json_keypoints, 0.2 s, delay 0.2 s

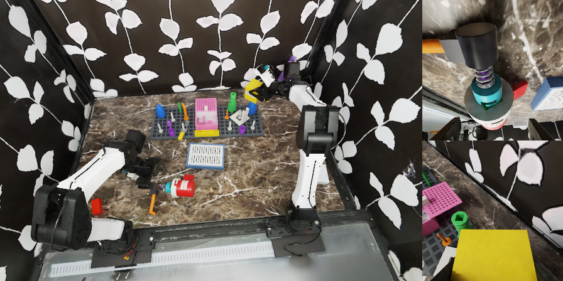R 572 -256 169, 62 61 -50, 72 -69 5, 64. L 195 171 93, -6 -47 -88, 97 -25 6, 65. Camera -160 3 880, 55 -4 -84, -9 -100 -1
{"right": {"points": [498.2, -328.4, 228.5, 542.2, -226.7, 166.3, 602.6, -284.5, 170.7]}, "left": {"points": [202.9, 227.5, 198.6, 236.4, 160.2, 95.8, 154.0, 181.4, 90.4]}}

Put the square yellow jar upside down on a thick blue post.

{"right": {"points": [495.3, -328.3, 210.8, 550.2, -240.3, 146.8, 580.9, -269.4, 147.1]}, "left": {"points": [200.8, 229.3, 196.1, 228.7, 165.8, 89.5, 146.6, 184.2, 90.3]}}
